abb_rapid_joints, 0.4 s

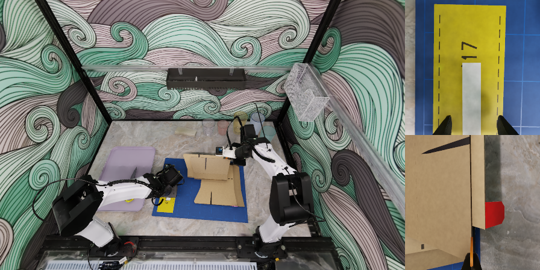R joints 8 95 69 -42 -20 -78, 364 -194 130, 32 40 -86, 95 -6 32, 2. L joints -48 92 46 -27 -17 -45, 242 103 32, 40 -2 -91, -3 -100 0, 42. Camera -127 -68 887, 65 1 -76, 1 -100 0
T_ROB_R: MoveAbsJ [8.4,94.6,69.4,-42.5,-20.4,-78.3], vmax, fine, tool0;
T_ROB_R: g_MoveTo 1.6;
T_ROB_L: MoveAbsJ [-47.8,92.2,46.0,-27.1,-16.8,-44.6], vmax, fine, tool0;
T_ROB_L: g_MoveTo 41.7;

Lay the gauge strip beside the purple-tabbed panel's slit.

T_ROB_R: g_MoveTo 0.0;
T_ROB_L: MoveAbsJ [-47.5,94.2,43.4,-22.3,-16.6,-44.3], vmax, fine, tool0;
T_ROB_L: g_MoveTo 41.0;
